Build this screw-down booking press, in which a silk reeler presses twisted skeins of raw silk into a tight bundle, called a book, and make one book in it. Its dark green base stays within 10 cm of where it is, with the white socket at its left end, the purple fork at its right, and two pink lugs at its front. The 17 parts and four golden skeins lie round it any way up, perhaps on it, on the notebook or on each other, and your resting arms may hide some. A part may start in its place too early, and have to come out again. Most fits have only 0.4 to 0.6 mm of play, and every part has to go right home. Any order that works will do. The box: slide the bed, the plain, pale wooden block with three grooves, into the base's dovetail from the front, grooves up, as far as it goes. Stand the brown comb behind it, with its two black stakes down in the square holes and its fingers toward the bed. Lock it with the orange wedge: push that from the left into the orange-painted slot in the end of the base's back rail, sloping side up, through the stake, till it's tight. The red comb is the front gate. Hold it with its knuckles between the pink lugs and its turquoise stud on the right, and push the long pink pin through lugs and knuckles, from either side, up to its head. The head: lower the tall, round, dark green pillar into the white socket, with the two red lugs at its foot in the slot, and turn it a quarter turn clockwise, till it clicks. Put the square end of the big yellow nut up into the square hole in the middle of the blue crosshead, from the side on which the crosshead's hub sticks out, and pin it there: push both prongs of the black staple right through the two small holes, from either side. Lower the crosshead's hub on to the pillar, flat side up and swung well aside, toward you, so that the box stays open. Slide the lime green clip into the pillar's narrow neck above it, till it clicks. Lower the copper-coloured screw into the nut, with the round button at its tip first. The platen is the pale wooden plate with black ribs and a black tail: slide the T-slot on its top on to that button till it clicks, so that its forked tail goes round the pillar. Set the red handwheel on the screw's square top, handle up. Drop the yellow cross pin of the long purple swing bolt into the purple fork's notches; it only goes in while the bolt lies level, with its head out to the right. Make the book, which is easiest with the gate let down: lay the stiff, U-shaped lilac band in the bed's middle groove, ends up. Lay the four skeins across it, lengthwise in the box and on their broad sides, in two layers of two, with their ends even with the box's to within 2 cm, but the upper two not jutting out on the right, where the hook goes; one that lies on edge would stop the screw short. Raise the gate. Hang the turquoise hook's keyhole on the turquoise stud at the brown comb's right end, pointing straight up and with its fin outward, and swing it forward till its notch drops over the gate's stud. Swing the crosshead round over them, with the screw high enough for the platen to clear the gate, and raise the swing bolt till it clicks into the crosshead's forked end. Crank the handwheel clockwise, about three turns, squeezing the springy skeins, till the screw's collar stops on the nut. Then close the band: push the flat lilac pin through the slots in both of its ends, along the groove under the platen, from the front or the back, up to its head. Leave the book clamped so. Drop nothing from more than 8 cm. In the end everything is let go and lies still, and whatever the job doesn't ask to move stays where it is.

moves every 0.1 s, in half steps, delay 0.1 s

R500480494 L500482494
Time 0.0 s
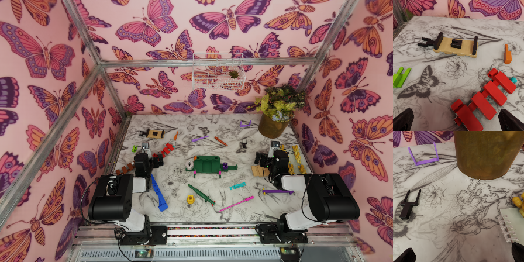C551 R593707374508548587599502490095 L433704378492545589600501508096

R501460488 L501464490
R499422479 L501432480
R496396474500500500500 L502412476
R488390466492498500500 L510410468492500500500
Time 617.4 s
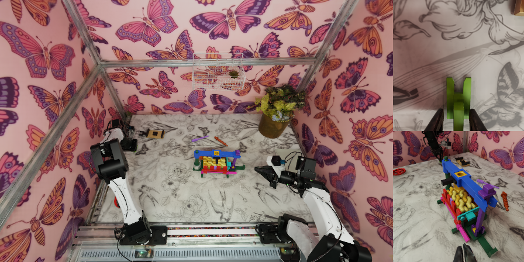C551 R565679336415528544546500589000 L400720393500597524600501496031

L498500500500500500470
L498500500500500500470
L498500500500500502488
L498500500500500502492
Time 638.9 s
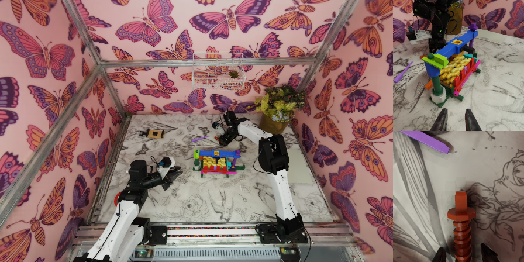C551 R538719403472594520565502576034 L480678339583529548550500413022

hold
hold
hold
R502500499498500500465 L500500498500500500522
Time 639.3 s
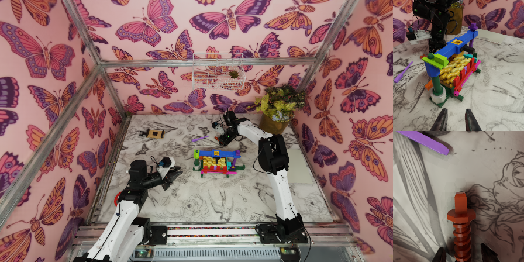C551 R538719403472594521565502576034 L480678339583529548550500413022

R502500499498500500465 L500500500500500500522
R502500500498500500485 L500500500498500500512
R502500499498500500485
R502500499500500500485
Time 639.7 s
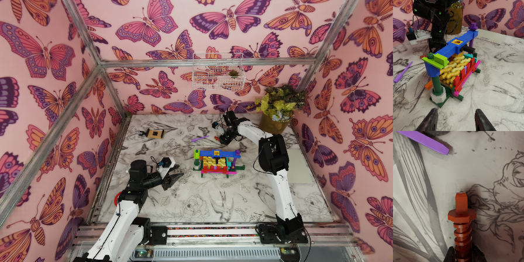C551 R538719403472594521565502576015 L480678339583529548550500413043

hold
R502482499 L506480508498502500500
R502462499 L511462515496506499500
R501432496 L519426530496510499500
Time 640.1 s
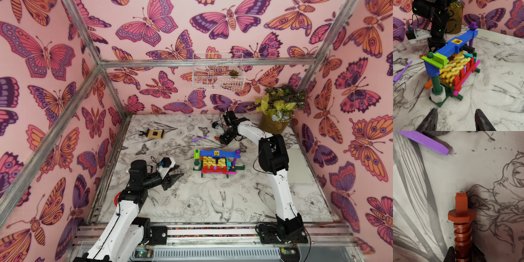C551 R538718403472594520565503576015 L480677339583530548550499413043

R499406498 L525404538492514498500
R493386478509498513490 L536388538490520498500
R489376454517496523490 L541384535486524497500
R483364430523494533490 L543380532485528496500
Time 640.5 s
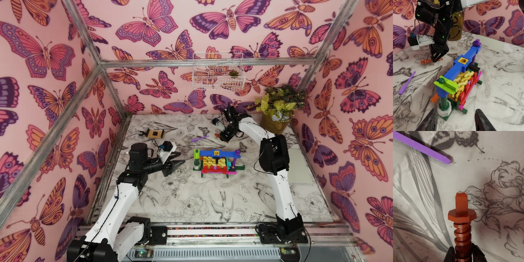C551 R538710402472594520565503576015 L483662348584531543547496412043

R469346434534492544490 L542384529480528497500
R458342446543492550490 L543390525478530496500
R452350446544490553490 L542394521478530498500
R448358443542488554490 L552414515478528498500
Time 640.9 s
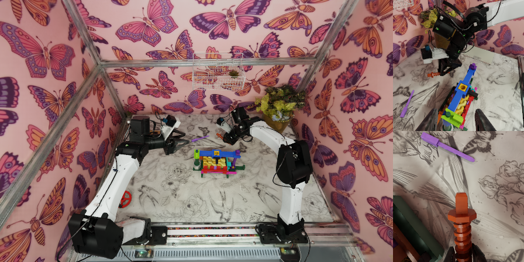C551 R538694389458586528563505578015 L489641359589532533538491408043

R448360443542488554490 L559432511478526498500
R447366447542488552490 L563476497480520497500
R448370452540490552490 L562504493484512498500
R455392468535490542490 L546516489488508499500
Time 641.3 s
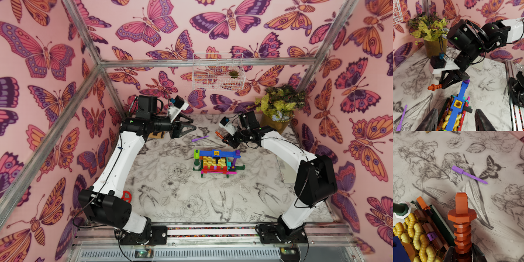C551 R534680379441571539559506580015 L497630363592534522528486405043

R457396468535490542490 L528512497492504498500
R456396464536490544490 L513508505
R463412466530492537490 L507508506
R459400465535490540490 L507508506
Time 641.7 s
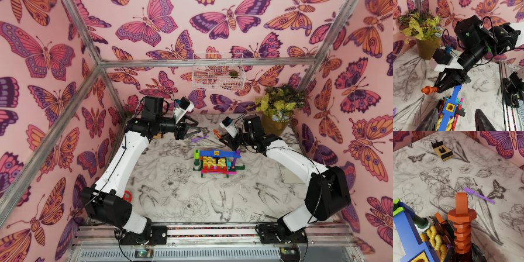C551 R529672373430556544556506582015 L501630361592534518525482405043

R457390466538490545490 L507508506
R454390455541490550490 L505510503
R452386453541490550490 L505508503
R463394466539492543490 L504506501
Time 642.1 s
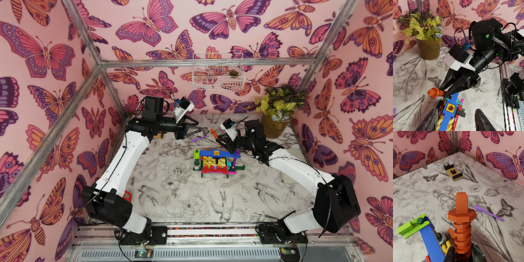C551 R523665368421539547553506585015 L502631362592534518526482405043

R470396472535494540490
R477404476532494535490
R481414470531494533490
R485418471529496530490
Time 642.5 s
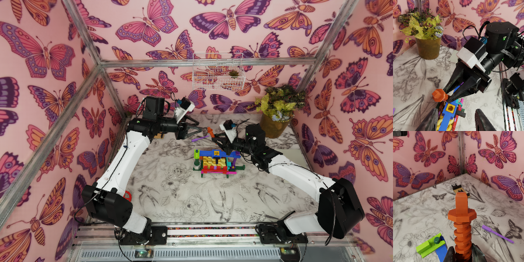C551 R518658365415523548550505586015 L502632362592534518525481405043

R490426475527496525490
R493430478523498522490
R495434478524498521490
R496438476522498520490
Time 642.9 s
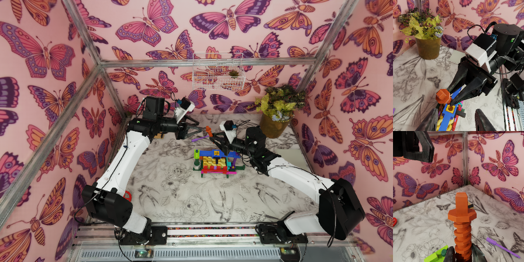C551 R515654364413513548548503587015 L502632362592534518525481405043

R496440474522498520490
R498440475522498520490
R502444478518500517490
R504448483517500515490
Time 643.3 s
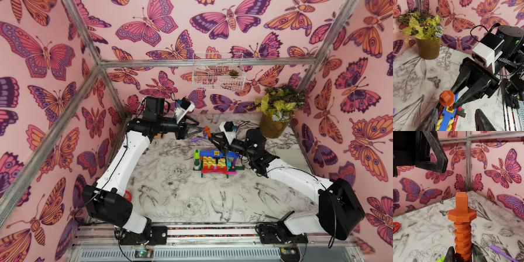C551 R513652362412508546547503588015 L502632362592534518525481405043

R506450483515502512490
R506454485515502512490
R506456485514502510490
R508458485514500510490
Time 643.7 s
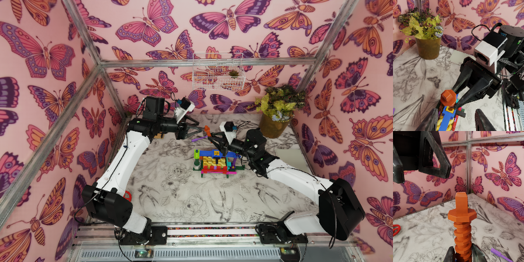C551 R513651362412506546547502588015 L502632362592534518525481405043

R507462487512500509490
R504476493509500506490
R500492498
hold
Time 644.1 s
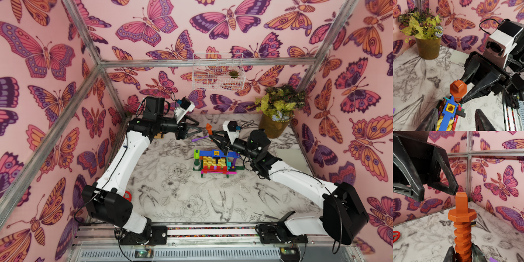C551 R514645360412499547547499588015 L502632362592534518525481405043

R500506500
R500508500
R500508500
R500504502
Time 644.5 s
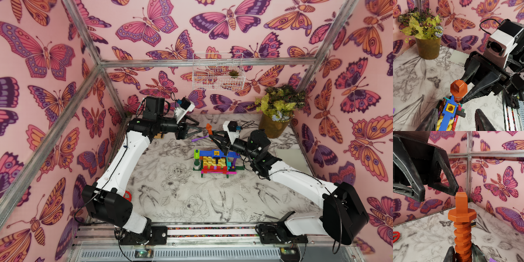C551 R514645360412498547547499588015 L502632362592534518525481405043

R500502502
hold
L514502502
L530502504
L528502505
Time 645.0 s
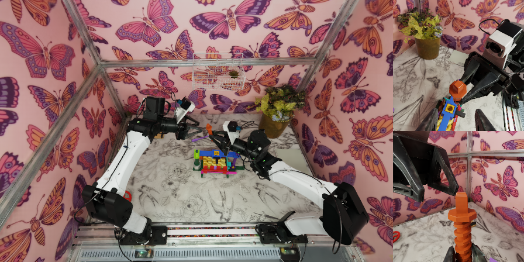C551 R514645360412499547547499588015 L503632362593534517524481405043

L526506513
L520508520502494500500
L522510520502494500500
L516506519502494500500
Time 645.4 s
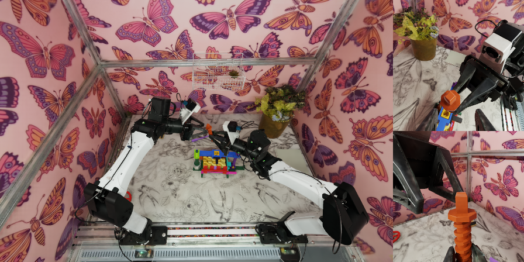C551 R514646360412499547547499588015 L508633361593534515523481405043

L513504520504494501500
L514504518504494501500
L516506517
L516506517
